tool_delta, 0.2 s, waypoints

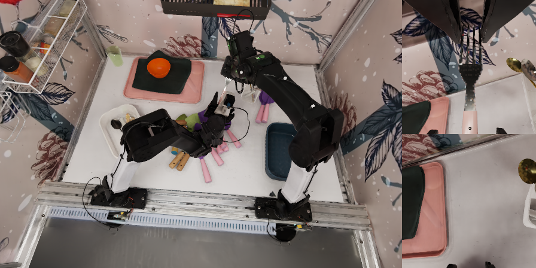R 123 607 577, -7 75 66, 94 27 -20, 20. L 87 672 505, 18 -4 98, 95 28 -16, 40. Camera 843, 1 89 45, 100 -1 0

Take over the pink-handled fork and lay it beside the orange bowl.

R500500500500500500480 L495503503498500500501
